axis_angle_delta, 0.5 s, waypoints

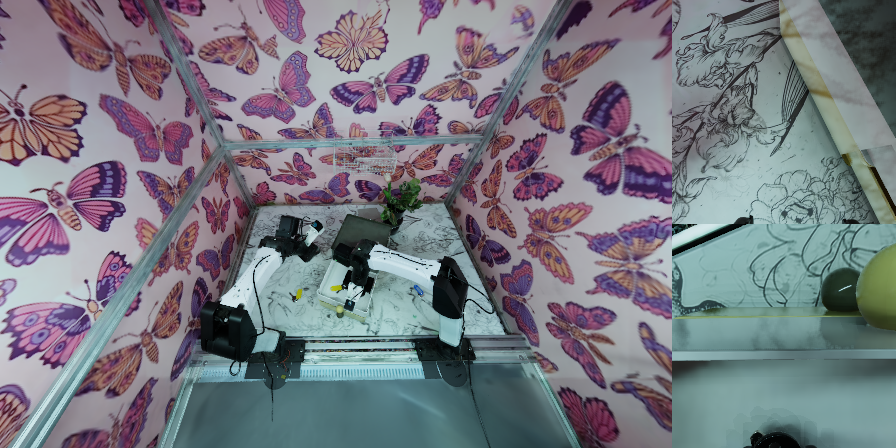R 167 10 106, -23 8 -97, 37 93 -1, 22. L 331 169 181, 43 -46 -78, -72 -69 0, 36. Camera -113 69 877, 63 1 -77, -1 -100 -3

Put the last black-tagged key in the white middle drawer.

right position: -0.3 -0.1 -0.1; rotation: 0.08 0.95 0.31 1.1; gripper: 1.6
left position: 0.0 0.0 0.0; rotation: -0.86 0.46 -0.23 0.1; gripper: 3.6
